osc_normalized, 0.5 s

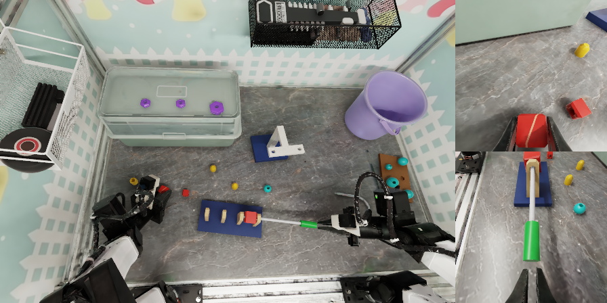R 178 -149 78, 11 81 -57, 99 -14 0, 7. L 304 331 25, 74 -45 -51, -45 -88 13, 26. Camera 127 179 750, 40 -8 -91, -4 -100 7

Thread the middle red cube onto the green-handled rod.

[0.000, 0.000, 0.000, 0.000, 0.000, 0.000, 0.87, 0.001, 0.002, -0.088, -0.001, 0.004, 0.008, 1.00]
